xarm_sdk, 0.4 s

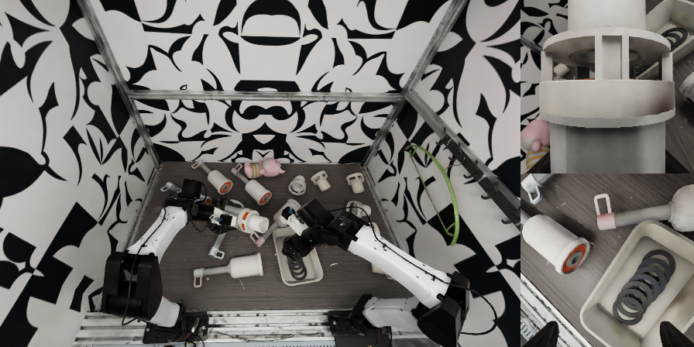R 208 -83 180, 18 38 -91, 64 -75 -18, 79. L 311 117 188, 11 -88 -47, -79 21 -57, 71. Camera -91 66 900, 65 -5 -76, -3 -100 4
right.set_servo_cartesian([207.6, -82.6, 179.9, -168.6, -22.0, 36.3])
right.set_gripper_position(771)
left.set_servo_cartesian([311.3, 116.8, 187.6, -129.3, -42.1, -144.4])
left.set_gripper_position(689)

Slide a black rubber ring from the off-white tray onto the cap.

right.set_servo_cartesian([175.9, -114.7, 119.6, -174.2, -7.6, 26.5])
right.set_gripper_position(778)
left.set_servo_cartesian([310.7, 118.0, 201.9, -127.0, -41.2, -145.6])
left.set_gripper_position(556)
